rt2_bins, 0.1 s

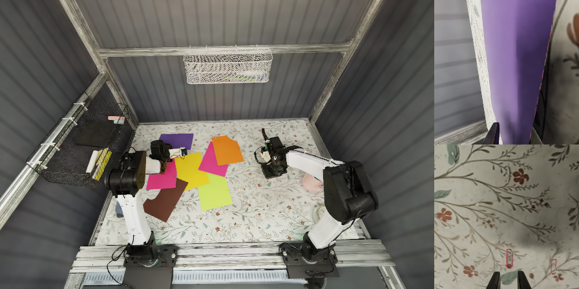R 331 -213 46, 19 6 -98, 25 -97 -1, 17. L 532 315 28, 86 -1 -50, -50 0 -86, 24. Camera -79 23 821, 62 2 -79, -1 -100 -3

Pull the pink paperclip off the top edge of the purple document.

0 128 128 127 128 128 128 208 123 128 129 128 130 128 189
